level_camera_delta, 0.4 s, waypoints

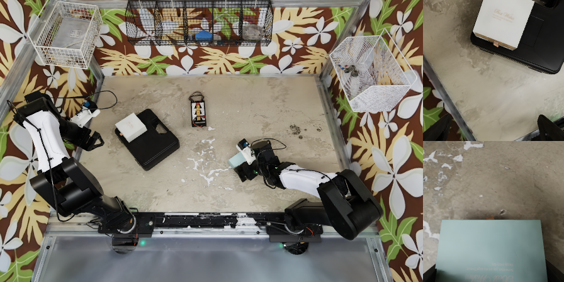R 122 904 406, -40 77 49, 79 1 61, 94. L -439 730 430, 17 94 29, 87 -1 -49, 94. Camera 928, -1 87 49, 100 2 0

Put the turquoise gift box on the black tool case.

R502499502501503499501 L500500500500500500501
